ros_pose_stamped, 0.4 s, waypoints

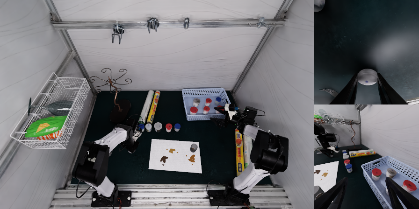R 420 -288 171, 49 87 -9, 87 -49 1, 82. L 265 227 19, 2 -1 -100, -52 -86 0, 43. Camera -83 62 905, 62 0 -78, -1 -100 -1
right_pose: {position: {x: 0.4198, y: -0.2876, z: 0.1710}, orientation: {x: -0.635, y: -0.376, z: -0.585, w: 0.336}}
right_gripper: {position: 0.0819}
left_pose: {position: {x: 0.2650, y: 0.2272, z: 0.0193}, orientation: {x: 0.963, y: -0.268, z: 0.012, w: 0.004}}
left_gripper: {position: 0.0430}

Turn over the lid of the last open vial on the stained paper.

right_pose: {position: {x: 0.4190, y: -0.2873, z: 0.1690}, orientation: {x: -0.641, y: -0.369, z: -0.581, w: 0.340}}
right_gripper: {position: 0.0833}
left_pose: {position: {x: 0.2607, y: 0.2294, z: 0.0172}, orientation: {x: 0.964, y: -0.265, z: 0.000, w: -0.001}}
left_gripper: {position: 0.0319}
